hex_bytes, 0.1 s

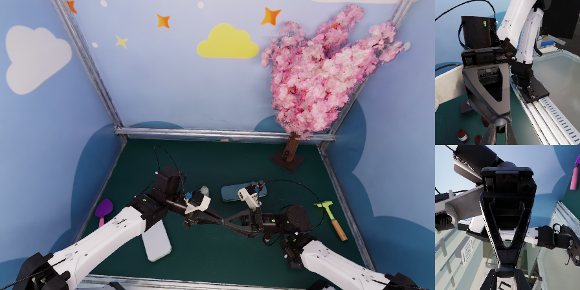R 29 579 231, -99 -11 -3, -11 99 12, 17. L 3 577 240, 94 16 -31, -32 7 -94, 10. Camera 860, 0 73 68, 100 0 0

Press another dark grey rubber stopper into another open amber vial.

8027FE804800800800FFF8008008008087FE7FBFFF
